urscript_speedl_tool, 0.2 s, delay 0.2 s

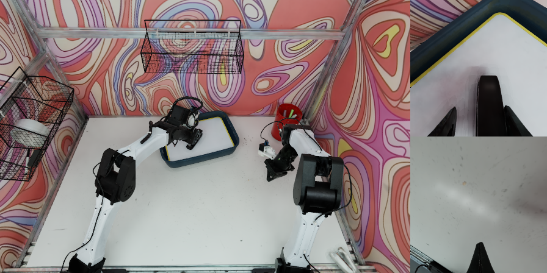R 249 813 478, -29 95 -13, 87 31 38, 0. L -58 799 696, 32 74 58, 88 -1 -48, 53. Camera 883, 0 76 65, 100 0 0

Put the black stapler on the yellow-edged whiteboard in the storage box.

speedl(in_tool([0.000, 0.000, 0.000, 0.00, 0.00, 0.00]), a=5) # right
rq_move(255) # right
speedl(in_tool([0.020, 0.002, -0.014, 0.00, 0.02, 0.00]), a=5) # left
rq_move(115) # left
